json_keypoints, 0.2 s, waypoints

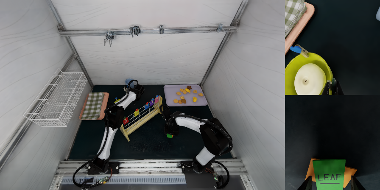R 219 -162 18, -2 -1 -100, -20 -98 2, 49. L 513 195 82, 44 59 -68, 54 -78 -32, 7. Camera -121 33 895, 64 1 -77, -1 -100 -2
{"right": {"points": [221.1, -159.9, 137.6, 225.8, -127.7, 17.0, 211.8, -195.5, 18.2]}, "left": {"points": [460.4, 124.3, 162.8, 520.8, 184.4, 77.2, 505.9, 205.7, 86.0]}}

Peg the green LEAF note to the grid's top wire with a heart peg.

{"right": {"points": [221.7, -159.2, 131.9, 226.7, -126.6, 11.4, 212.9, -194.7, 12.4]}, "left": {"points": [460.4, 124.3, 162.8, 518.8, 187.2, 78.4, 507.9, 202.8, 84.8]}}
